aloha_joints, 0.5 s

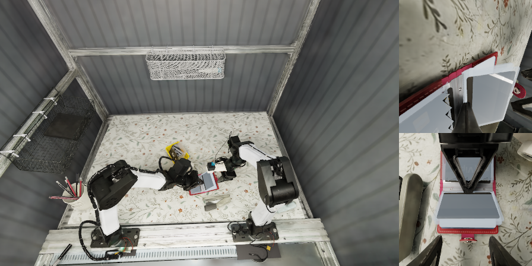R joints 9 95 56 -51 -34 -91, 249 -165 56, -11 55 -83, 98 20 0, 54. L joints -51 110 50 15 20 -70, 236 -81 13, 14 -73 -67, 13 -66 74, 0. Camera -137 -67 886, 63 -1 -78, -4 -100 -1
[-0.893, 1.918, 0.875, 0.258, 0.356, -1.230, 0.00, 0.165, 1.654, 0.981, -0.898, -0.587, -1.593, 0.57]

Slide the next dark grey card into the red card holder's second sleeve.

[-0.898, 1.949, 0.890, 0.264, 0.347, -1.242, 0.00, 0.207, 1.655, 0.973, -0.861, -0.585, -1.540, 0.58]
